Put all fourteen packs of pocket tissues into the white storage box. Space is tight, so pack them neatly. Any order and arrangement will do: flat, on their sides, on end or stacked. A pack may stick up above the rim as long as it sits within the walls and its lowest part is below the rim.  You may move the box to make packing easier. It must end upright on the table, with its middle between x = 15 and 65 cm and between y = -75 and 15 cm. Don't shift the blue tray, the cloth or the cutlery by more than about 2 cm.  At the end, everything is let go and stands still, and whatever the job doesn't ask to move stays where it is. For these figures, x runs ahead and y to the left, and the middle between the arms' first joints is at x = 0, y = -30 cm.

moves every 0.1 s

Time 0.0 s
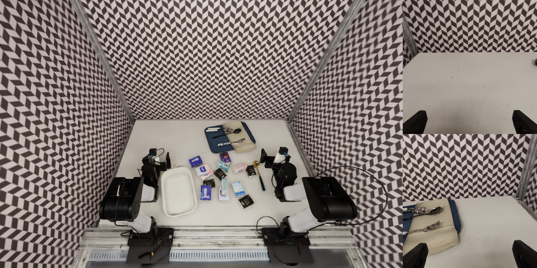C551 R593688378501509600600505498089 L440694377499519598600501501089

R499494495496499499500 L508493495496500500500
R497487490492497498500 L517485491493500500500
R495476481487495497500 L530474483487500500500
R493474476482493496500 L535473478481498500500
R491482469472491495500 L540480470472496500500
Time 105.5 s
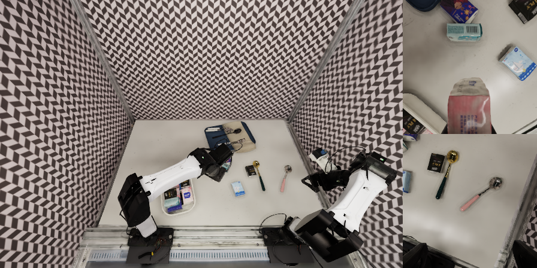C551 R615667328479588543592503538089 L512684340518593531587500450017

L428505470502447499490
L423508467501447501490
L426515468500450503490
L429521469499453504490
L446531478499465505490
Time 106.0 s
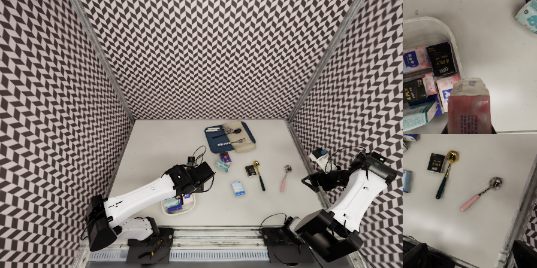C551 R615667328479588543592503538089 L486686327502592538600496504017

L462537486499475506490
L480529495500485506490
L491517500501491504490
L497507503502494503490
L497506503501496504490
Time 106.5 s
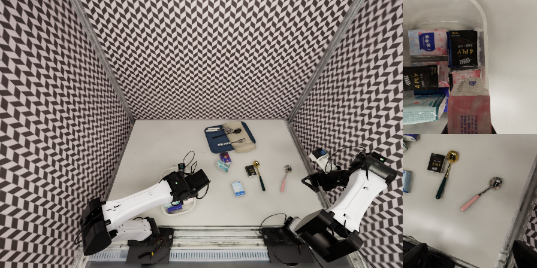C551 R615667328479588543592503538089 L481692324496593538598496520017

L495507502500497505490
L495507501500498505490
L495506501500498505490
L496505500500499504490
L497503500
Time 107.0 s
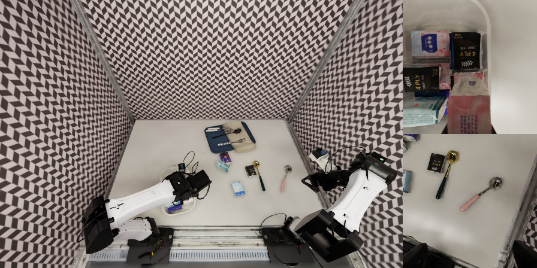C551 R615667328479588543592503538089 L480694325493592538598499522017

L498502499
L498501499
hold
hold
L498506498498500501490
L498512497
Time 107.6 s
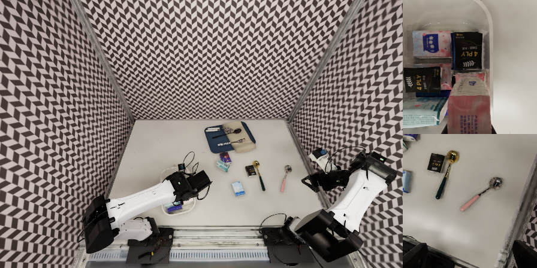C551 R615667328479588543592503538089 L479695325491592538598500522017

L498519497
L501522499
L505520502499500497490
L507517503500500496490
L509512504501500495490
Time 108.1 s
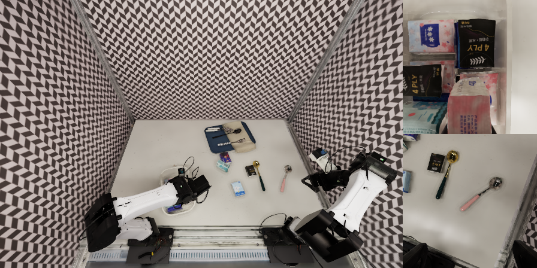C551 R615667328479588543592503538089 L477703323488593536597504522017

L508509503500500495490
L508505503500500496490
L507503502500501496490
L506502501499501497490
L505502501
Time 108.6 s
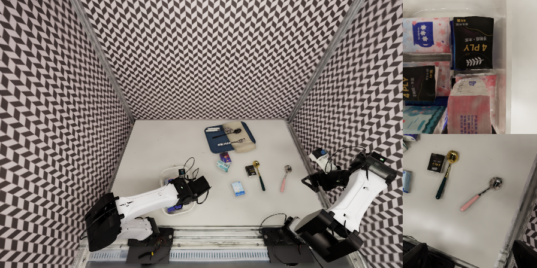C551 R615667328479588543592503538089 L478705324489592537598502522017

L505500501
L505500500
L504500500
L503500500
L502500500500500499524
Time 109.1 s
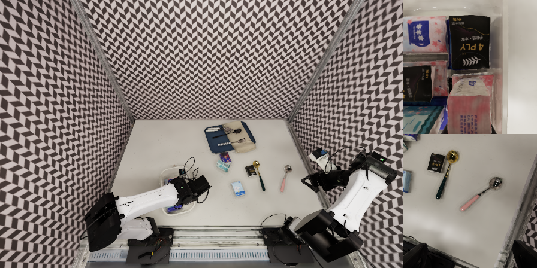C551 R615667328479588543592503538089 L479705324491593536598501522020

L501500500500500499524
L501500500500500500517
hold
hold
hold
L500468500
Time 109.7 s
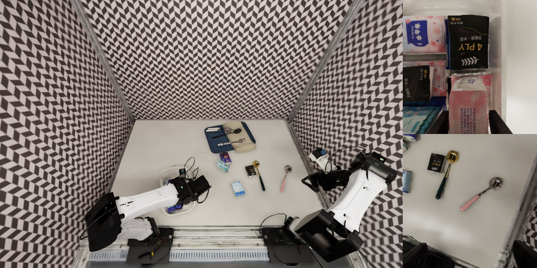C551 R615667328479588543592503538089 L479705324491593536598501522040

L500437500
L501423501
L496429497500501501500
L513458503500515505507
L538477513501529507507
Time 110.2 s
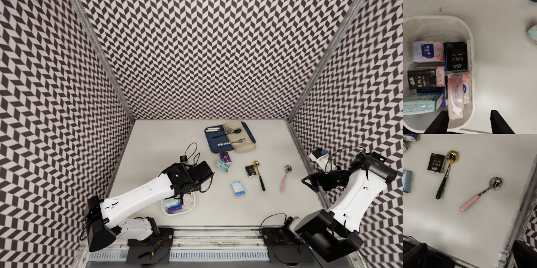C551 R615667328479588543592503538089 L486680328498592540599496516045

L565491525504542507511
L581496531506549504508
L590494536508552498511
L596491538509554495507
L599489539510555492511
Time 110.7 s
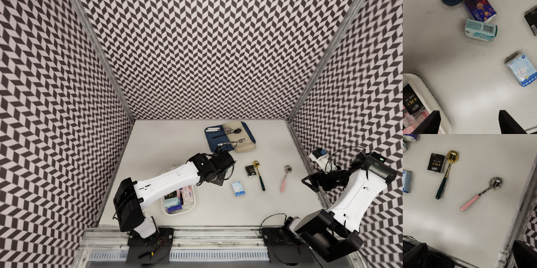C551 R615667328479588543592503538089 L511681338512591539594502465060

L601488539510556491507
L600488539509556490510
L600487538508556489507
L597498534507556488511
L592509530506555489507
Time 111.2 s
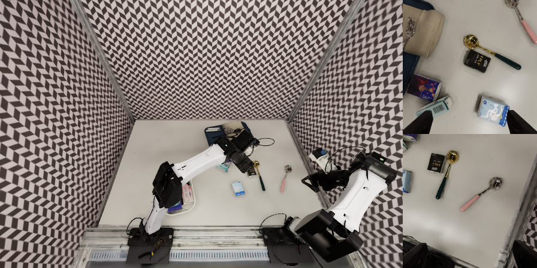C551 R615667328479588543592503538089 L553681357546585526549500413079

L569535517503546492506
L548556506501536494500
L522556495499523497500
L516541497501514495500
L513517500502508493500
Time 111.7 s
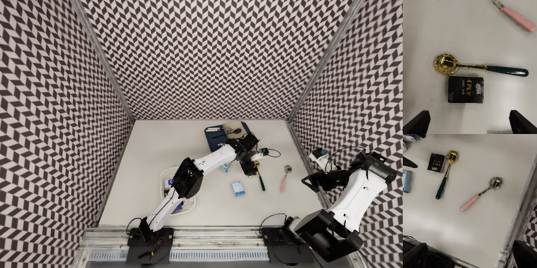C551 R615667328479588543592503538089 L565701359552585507518498402083

L513503504503505492500
L512495504503503493500
L509496503502502494500
L507497502501502496500
L506497501500502496500
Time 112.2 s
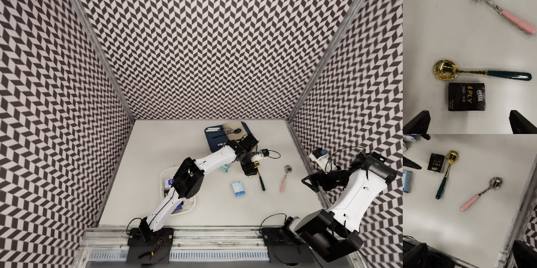C551 R615667328479588543592503538089 L567702359555583508515499401083

L505496501500501496500
L504497502
L502499501
hold
hold
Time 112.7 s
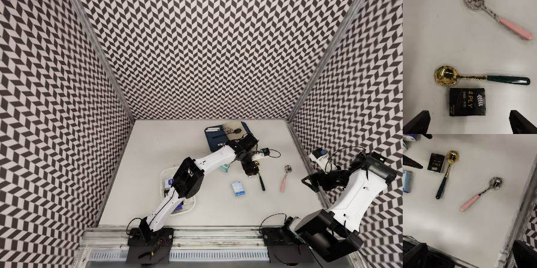C551 R615667328479588543592503538089 L569701360558581507513499401083

hold
hold
hold
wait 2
L498519502499500507500
L497539504499501512500
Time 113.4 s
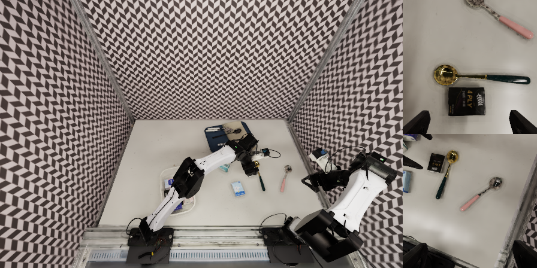C551 R615667328479588543592503538089 L569702360557582507513499401083

L497547504499501512500
L494550501499500510500
L493539499500500507500
L497527501501500504500
L501519503503500502500
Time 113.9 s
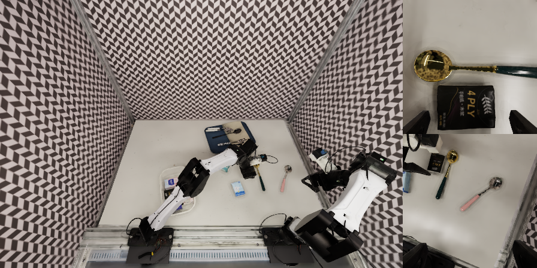C551 R615667328479588543592503538089 L567716360550586504513497401083

L501518503503500501500
L500517502502500502500
L499514502
L501509503
L500508503
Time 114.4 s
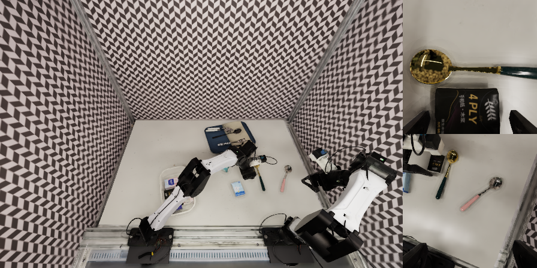C551 R615667328479588543592503538089 L568718360551586504513497401083

L500509502
L500509502
L500508502
L500504502
L500499502
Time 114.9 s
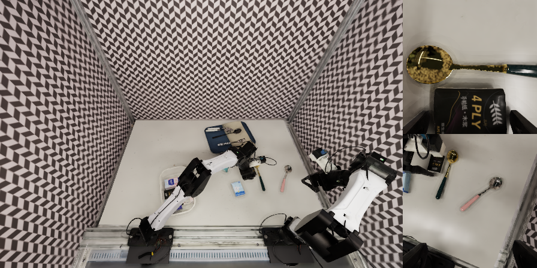C551 R615667328479588543592503538089 L567721361549587505514499401083

hold
hold
hold
L500499500500500500460
L500499500500500500460
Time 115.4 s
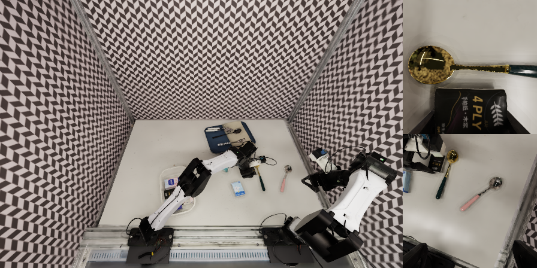C551 R615667328479588543592503538089 L567721361549587506514499401058

L500499499500500500478
L500499499500500500491
L500499500500500500491
L500499500500500500491
L499469500
L499439499
L494420499501500497490
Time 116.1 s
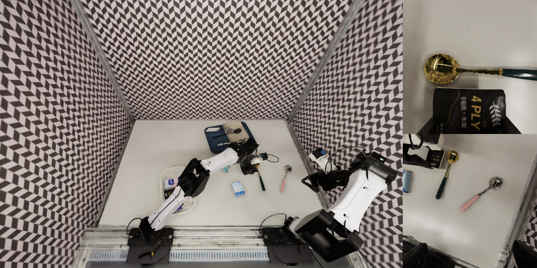C551 R615667328479588543592503538089 L569711363551586508514501401052

L486418495502500497490
L464435487498500502490
L452435485497500504490
L435443485498499502490
L421456482498498501490
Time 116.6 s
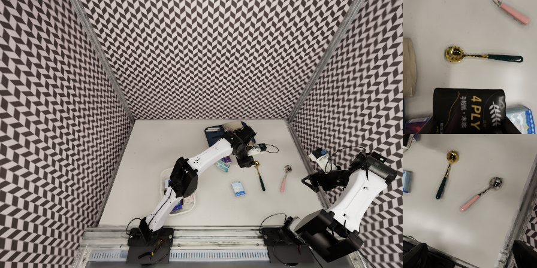C551 R615667328479588543592503538089 L554691359547588507515500401052

L413474478
L420478482501499495490
L424483483503500493490
L426485483504501493490
L427485483504502493490
